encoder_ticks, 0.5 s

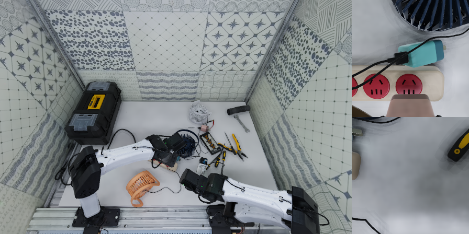R joints 64 59 33 -46 22 75, 141 -144 83, 44 12 -89, -18 -96 -22, 54. L joints -59 106 83 -53 -11 -31, 243 -16 103, 25 -9 -96, -41 -91 -2, 40. Camera -100 -50 884, 62 0 -78, 0 -100 0
2781,2716,2425,1523,2295,2899,54,1379,3254,2989,1444,1926,1690,40

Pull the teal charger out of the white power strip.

2493,2524,2238,1853,2030,2477,41,1379,3254,2989,1444,1926,1690,0
